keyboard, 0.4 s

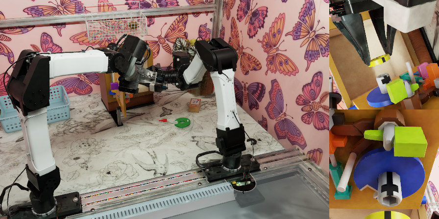R -107 507 1120, -100 0 -9, 0 -100 0, 35. L -115 450 1003, 2 53 85, -19 83 -52, 82. Camera 715, 0 51 86, 100 0 0

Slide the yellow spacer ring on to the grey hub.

R> a5 s2 x35 L> x1
